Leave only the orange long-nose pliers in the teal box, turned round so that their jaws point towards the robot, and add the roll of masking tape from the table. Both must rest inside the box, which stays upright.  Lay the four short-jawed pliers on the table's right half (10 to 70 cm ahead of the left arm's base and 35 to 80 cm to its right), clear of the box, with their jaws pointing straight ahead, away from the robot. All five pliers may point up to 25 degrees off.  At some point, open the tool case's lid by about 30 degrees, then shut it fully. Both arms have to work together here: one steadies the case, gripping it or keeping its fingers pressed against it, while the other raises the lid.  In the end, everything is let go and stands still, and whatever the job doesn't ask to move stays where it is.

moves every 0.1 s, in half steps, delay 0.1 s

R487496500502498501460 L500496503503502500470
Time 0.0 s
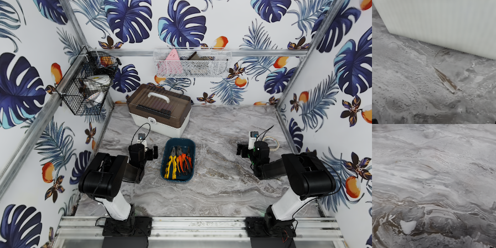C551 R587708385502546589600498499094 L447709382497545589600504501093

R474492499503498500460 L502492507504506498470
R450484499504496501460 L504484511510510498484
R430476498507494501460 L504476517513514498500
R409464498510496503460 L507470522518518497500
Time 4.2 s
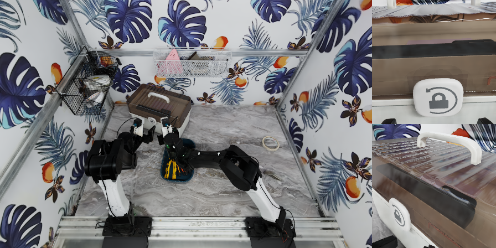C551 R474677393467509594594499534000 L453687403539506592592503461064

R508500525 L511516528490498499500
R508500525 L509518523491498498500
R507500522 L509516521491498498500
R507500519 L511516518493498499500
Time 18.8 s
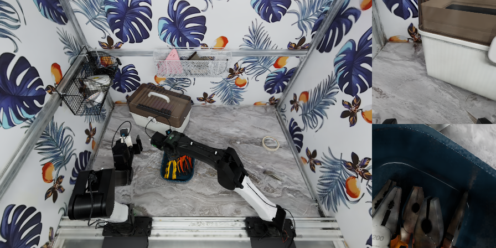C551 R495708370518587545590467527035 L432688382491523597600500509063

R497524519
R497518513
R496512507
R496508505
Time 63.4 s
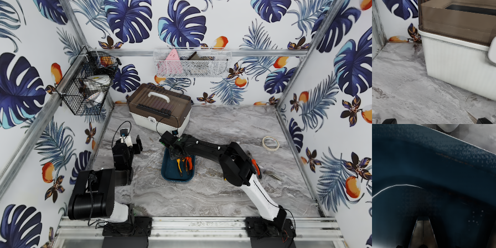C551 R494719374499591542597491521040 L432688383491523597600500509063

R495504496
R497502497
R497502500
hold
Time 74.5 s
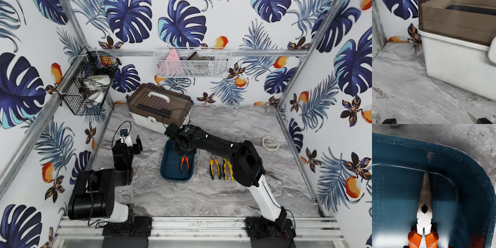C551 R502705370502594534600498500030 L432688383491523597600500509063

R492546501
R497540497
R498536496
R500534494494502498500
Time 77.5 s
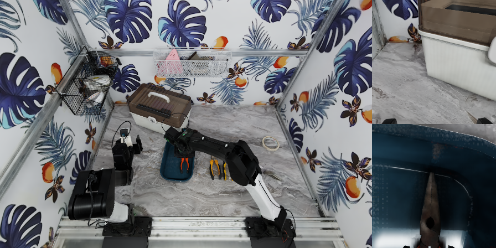C551 R501713370502595532600498499030 L432688383491523597600500509064

R500530513
R501534514
R502540513
R504544511
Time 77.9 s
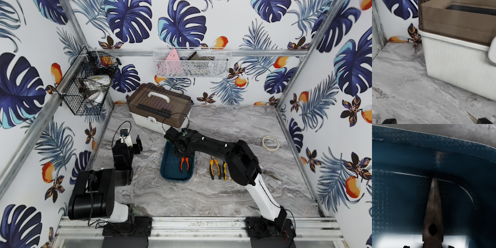C551 R500714372501594534600500499030 L432688383491523597600500509064

R503544508
R505536507
R503528505
R505524504
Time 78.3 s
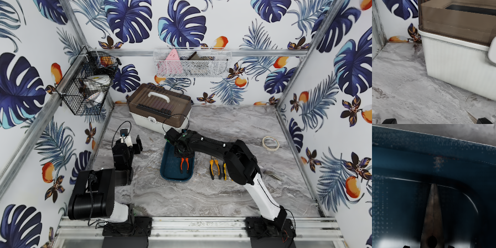C551 R500717373501594533600499498030 L432688383491523597600500509064

R503524503
R503524503
R503524503
R504522501
R504514501
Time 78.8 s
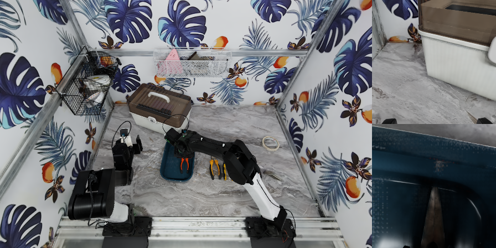C551 R500718373501594533600499499030 L432688383491523597600500509064

R502504501
hold
hold
hold
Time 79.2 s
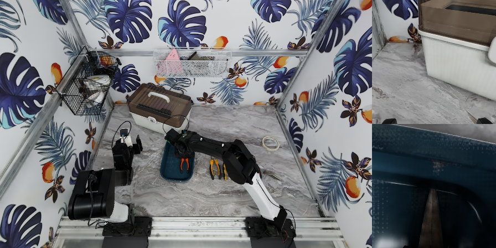C551 R501720373502594533600498499030 L432688383491523597600500509064

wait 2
R500502497497500500471
R500502497497500500471
R501502498498500499484
R501500498498500499483
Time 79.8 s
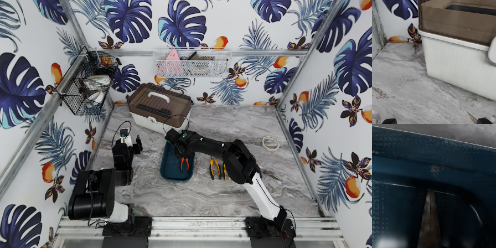C551 R501720373502594533600499499018 L432688383491523597600500509064

R501502498498500499483
R500486500503500500490
R496470502508500499490
R493448505513500500490
R489426506518500500490
R485396511521500500490
R473368513523500504490
R463356513523500507490
R465366507522500505490
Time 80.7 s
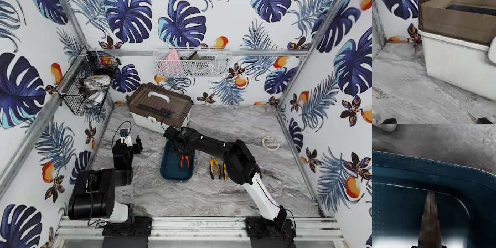C551 R499711375503593536600497500018 L432688383491523597600500509064

R482400500516502500490
R493432496511504496490
R502464494507504495490
R504476495505504497490
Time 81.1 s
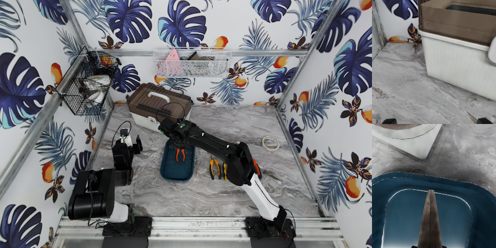C551 R495698376500591542600500500018 L432688383491523597600500509064

R501474496508502499490
R494470500509502502490
R493468502510502503490
R493468502510502503490
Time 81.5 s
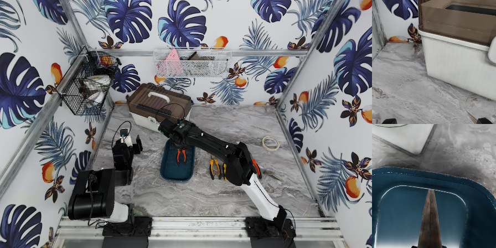C551 R496699375504592540600496500018 L432688383491523597600500509064

R492470503509502505490
R492470503509502505490
R493474505506502505490
R497478503505500504490
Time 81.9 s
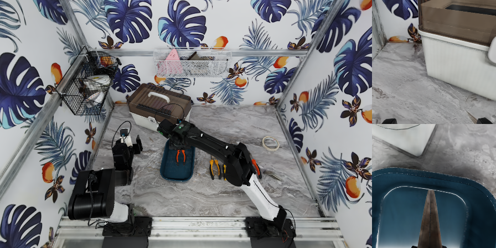C551 R496698375504590542600496499018 L432688383491523597600500509064

R500484503
R502490501
R500490500
R500490500
R502490501
R500490500
R500492500
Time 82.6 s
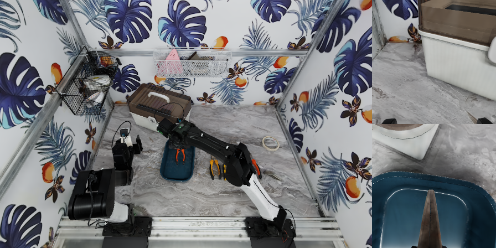C551 R495696375503590544600497499018 L432688383491523597600500509064

hold
hold
R501504498
R501504498
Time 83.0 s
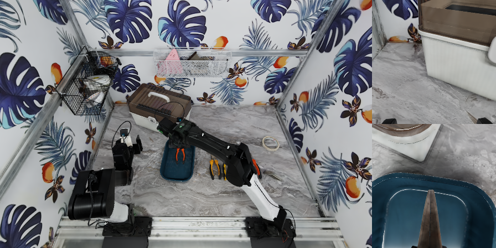C551 R495695375502590544600498499018 L432688383491523597600500509064

R501504498
R501504498
R501504498
hold
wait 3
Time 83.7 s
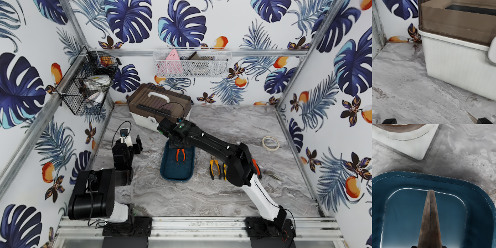C551 R496695375503590544600497499018 L432688383491523597600500509064

R498500499499490502490
R498500496497480500490
R496498489494458498490
R490494487493440499490
R486492483490416499490
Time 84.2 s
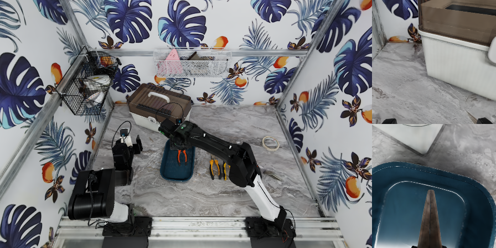C551 R496696373499591542599496511018 L432688383491523597600500509064

R486490483489398498490
R483492480486380498490
R480496475484368497490
R479502466487360497490
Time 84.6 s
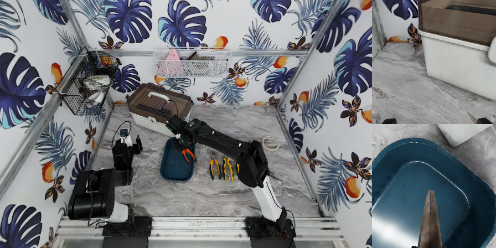C551 R497693370484594531583496555018 L432688383491523597600500509064

R481504457489356498490
R482502453492352501490
R481502452493352502490
R485514450494352500490
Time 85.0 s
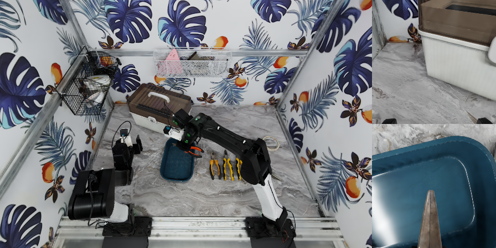C551 R496690367470595513532497595018 L432688383491523597600500509064

R492538445491352495490
R500552439498354487490
R505554436503356487490
R510550437508364488490
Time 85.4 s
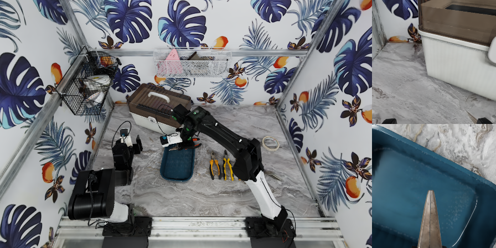C551 R493688364467595499472491596018 L432688383491523597600500509064

R509542444511370491490
R502546449508382491490
R501552453506394490490
R503582463496422483490
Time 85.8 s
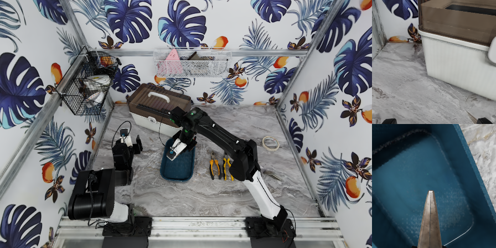C551 R494690359474596492418483555018 L432688383491523597600500509064

R508608470486444477490
R508618475483464477490
R510616477483474480490
R511596475482484482490
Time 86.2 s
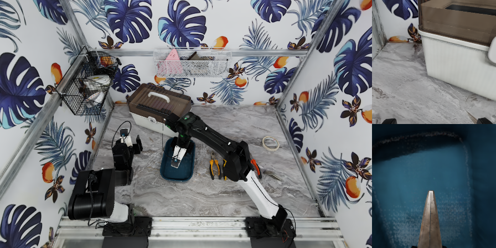C551 R494700357483598487405488530018 L432688383491523597600500509064

R505580478482488482490
R503574481482492484490
R505572478482496484490
R515568471481498486490
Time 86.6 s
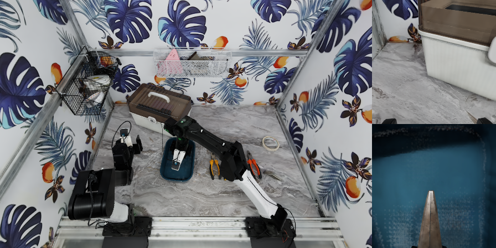C551 R494707358487598485404491525018 L432688383491523597600500509064

R512568471482498487490
R512570471484498488490
R507558477487498491490
R505548478488498492490
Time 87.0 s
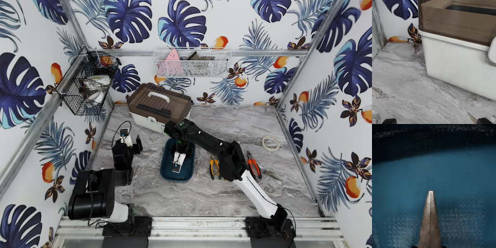C551 R495713357490598482403495525018 L432688383491523597600500509064

R504534480488498495490
R507532477487498494490
R508528475485500493490
R508524475487500494490
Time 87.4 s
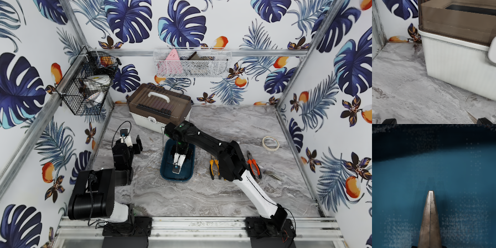C551 R495716357490598483403495524018 L432688383491523597600500509064

R508524475487500491490
R508524475488500492490
R505520478487500494490
R504518483491500495490
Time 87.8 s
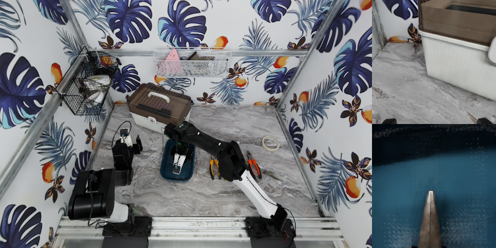C551 R495716356492598481403496524018 L432688383491523597600500509064

R505514488493500496490
R502504494
hold
hold
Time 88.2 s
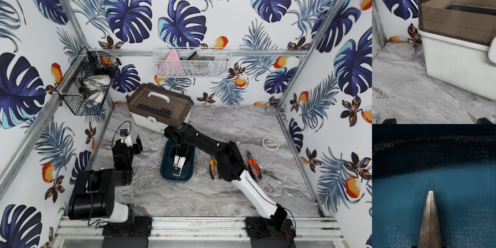C551 R495719354493597477403499524018 L432688383491523597600500509064

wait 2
R502500501500500500514
R502500501500500500512
R500498500500500500511
hold
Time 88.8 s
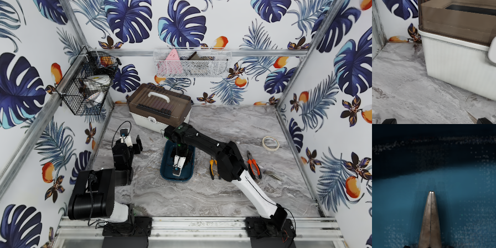C551 R495718354493597477403499524029 L432688383491523597600500509064

hold
hold
R499484502
R499470502
R499446502503500503505
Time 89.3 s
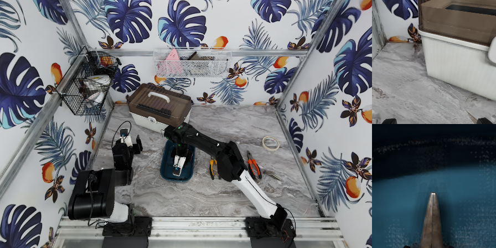C551 R495717354493597477403499524029 L432688383491523597600500509064

R501436498505500504505
R508416497508500512500
R510390501514502520500
R546386514510530519500
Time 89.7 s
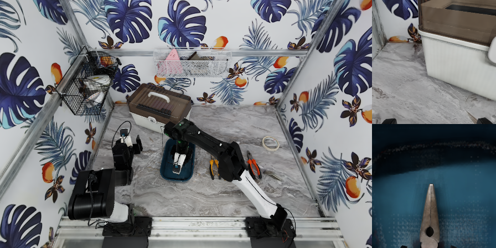C551 R496710353492597478403498524034 L432688383491523597600500509064

R575396536504558514500
R617442551490588502500
R643482567481606494500
R655508565481614494500
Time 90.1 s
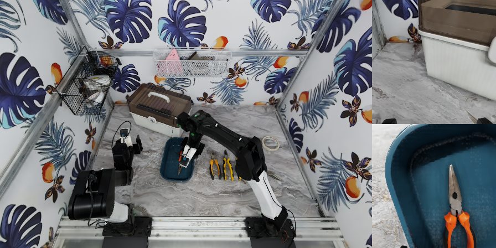C551 R510696355484597479413496548034 L432688383491523597600500509064

R649510560490616499500
R642502559502616504500
R635494567512616508500
R636496575518616507500
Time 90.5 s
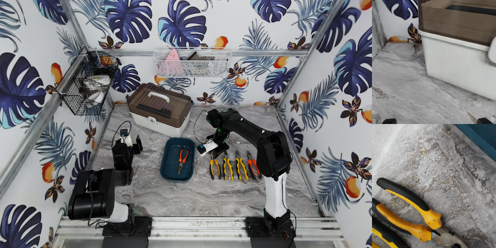C551 R538700361479596479454509589034 L432688383491523597600500509064

R641504579516616506500
R643508579516616503500
R649510578514616502500
R653508577516616500500
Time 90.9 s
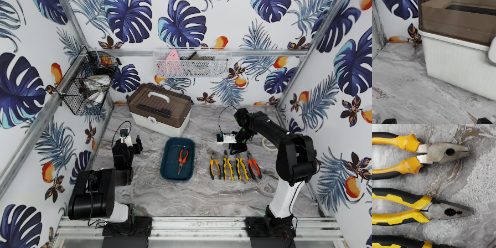C551 R563703368472596496512508599034 L432688383491523597600500509064

R660506577515616497500
R660506575515612495500
R660506572514610493500
R647506566514600493500
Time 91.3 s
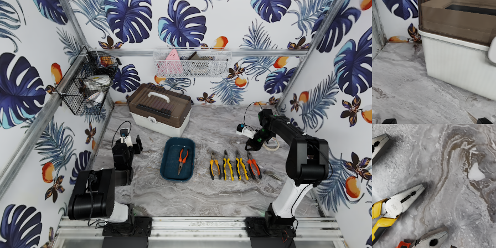C551 R585705376475596510559507580034 L432688383491523597600500509064

R635510558511592494500
R613514553508578494500
R599512551508568494500
R579504547509552492500
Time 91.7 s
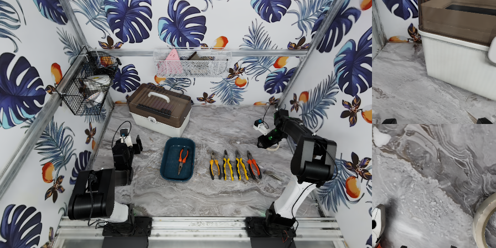C551 R606708381485597520591506542034 L432688383491523597600500509064

R566498543511540494500
R547494535511526494500
R535494530511516494500
R527496526509510492500
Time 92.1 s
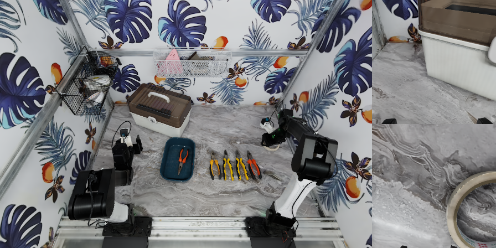C551 R612709383489597522596505526034 L432688383491523597600500509064

R526496528509508492500
R525496527509508492500
R525494527509506492500
R523496522509506492500
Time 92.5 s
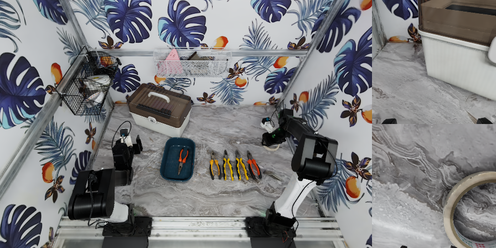C551 R613709384490597523597504524034 L432688383491523597600500509064

R517496517507504495500
R509498508
R503500503
hold
